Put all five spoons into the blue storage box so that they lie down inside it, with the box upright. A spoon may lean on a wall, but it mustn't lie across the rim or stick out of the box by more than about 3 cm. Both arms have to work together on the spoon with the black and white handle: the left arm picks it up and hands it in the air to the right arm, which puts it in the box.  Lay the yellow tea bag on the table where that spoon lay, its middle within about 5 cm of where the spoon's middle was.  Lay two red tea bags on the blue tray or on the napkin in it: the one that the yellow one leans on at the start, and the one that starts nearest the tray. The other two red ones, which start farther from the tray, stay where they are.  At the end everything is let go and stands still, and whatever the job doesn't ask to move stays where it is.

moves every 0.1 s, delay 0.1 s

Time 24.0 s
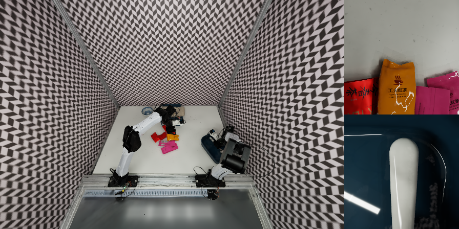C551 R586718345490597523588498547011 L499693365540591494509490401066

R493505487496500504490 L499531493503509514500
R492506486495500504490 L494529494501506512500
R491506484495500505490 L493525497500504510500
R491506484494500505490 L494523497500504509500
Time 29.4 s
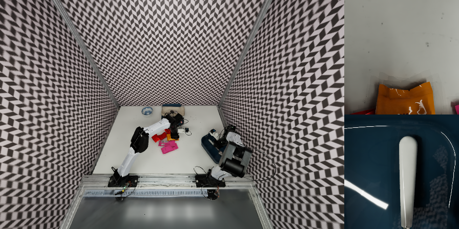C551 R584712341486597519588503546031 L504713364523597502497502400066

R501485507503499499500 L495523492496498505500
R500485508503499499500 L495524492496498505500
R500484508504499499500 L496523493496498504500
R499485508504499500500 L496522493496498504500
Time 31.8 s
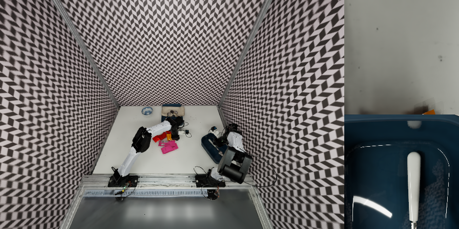C551 R581704342482595526589504545031 L505721365523597503498503400053

L497504497499500501460
L497504497499500501460
L497504497
L496504496
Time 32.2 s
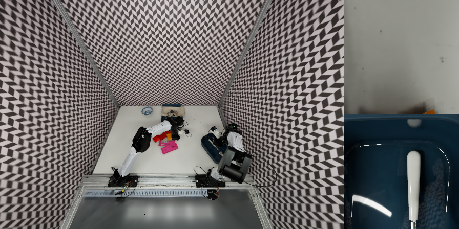C551 R581704342483595525589504545031 L505721365523597503498504400053

L497497497
L497490497
L499474499
L501460500
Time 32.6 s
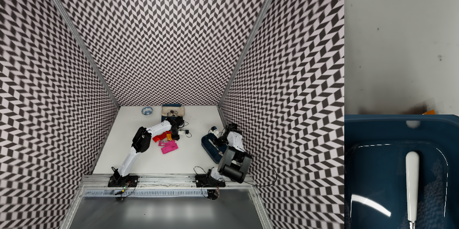C551 R581704342483595525589504546031 L505720365523597502498503400053

L501466500
L487473494498498502490
L473478488495496505490
L466470488496495504490
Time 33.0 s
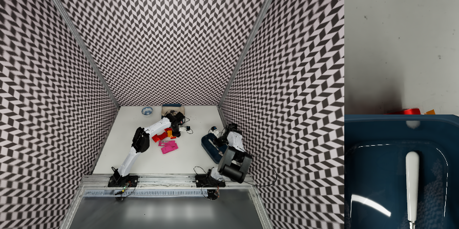C551 R581704342483595525589504546031 L506710366524597504498505400053

R498492502501501500500 L459465491499492501490
R496483503 L452468495500490500490
R495476505502502501500 L448478497501488499490
R496479503 L463487501502490499490
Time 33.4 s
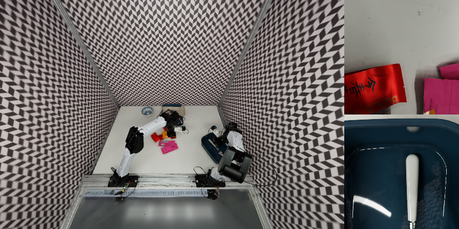C551 R581702344483595526589503545031 L494704362521598502503501400053

R486485508 L465493501502490499490
R475489515501502501500 L465494501502490498490
R468490523502503501500 L457494498502489498490
R477491520502505500500 L465490501502490498490
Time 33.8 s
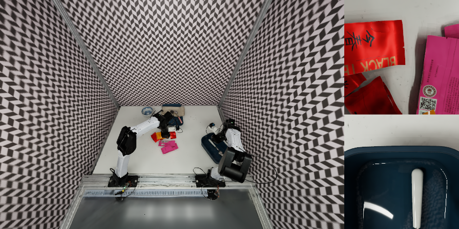C551 R575698347482595526589504546031 L482704361519598503512500401053

R481496523502507500500 L466489503503490497490
R480499527502507500500 L465491502503490497490
R474501532502506500500 L456495496502489498490
R481500527503506500500 L464494499502491498490
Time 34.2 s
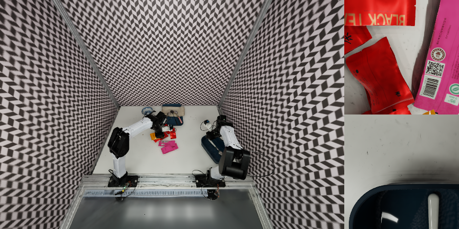C551 R566697353482595525589505545031 L470704360520598505521501402053

R481499529504507500500 L466493500502491498490
R480499530504507500500 L465494499502491498490
R473499536504506500500 L457497495501490499490
R480499530504505500500 L463496496501492499490
